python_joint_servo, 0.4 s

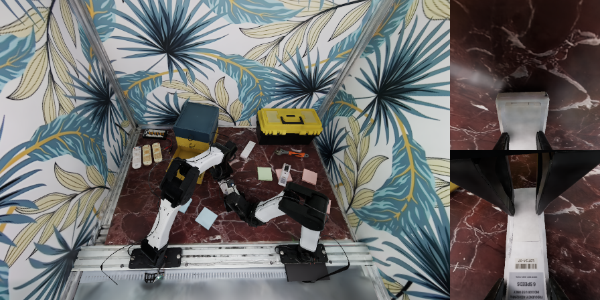R joints 60 108 36 31 30 22, 272 -2 13, 74 31 -60, 39 -92 1, 40. L joints -37 129 101 -60 4 -61, 345 30 31, -2 -8 -100, 40 -92 6, 24. Camera -113 76 901, 60 -6 -80, -3 -100 5
right.servo_j([1.041, 1.891, 0.632, 0.538, 0.517, 0.390])
right.gripper.move(0.040)
left.servo_j([-0.646, 2.243, 1.769, -1.040, 0.064, -1.062])
left.gripper.move(0.024)

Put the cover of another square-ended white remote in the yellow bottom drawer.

right.servo_j([1.041, 1.891, 0.634, 0.536, 0.519, 0.372])
right.gripper.move(0.000)
left.servo_j([-0.598, 2.058, 1.512, -0.823, 0.159, -1.047])
left.gripper.move(0.017)
